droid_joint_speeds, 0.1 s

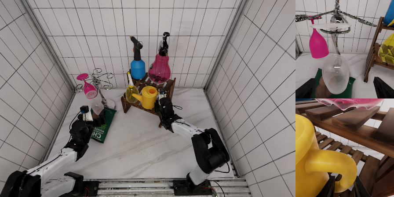R joints 24 93 54 21 17 4, 462 -148 191, 95 11 -31, 12 -99 3, 31. L joints -16 63 22 35 -11 -5, 359 237 209, 99 -8 -10, -7 -99 8, 92. Camera -126 -59 887, 65 -1 -76, -1 -100 0

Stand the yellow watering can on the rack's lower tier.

[0.01, -0.04, -0.04, -0.02, 0.02, -0.01, 0.65, 0.00, 0.00, 0.00, 0.00, 0.00, 0.00, 0.00]
